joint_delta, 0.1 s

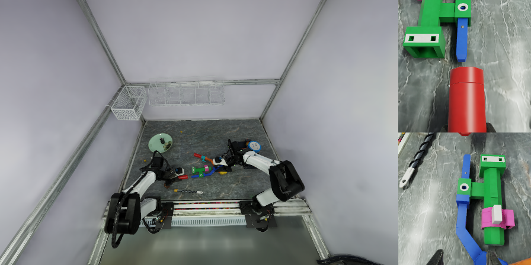R joints 22 89 48 -35 -51 -69, 217 -73 89, -14 78 -61, 99 15 -3, 34. L joints -3 67 25 -35 44 74, 173 175 48, 10 -71 -69, -99 -13 -1, 24. Camera -108 38 889, 62 0 -78, -2 -100 -1

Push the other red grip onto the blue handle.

R587508530501648599502 L500500500500500500476
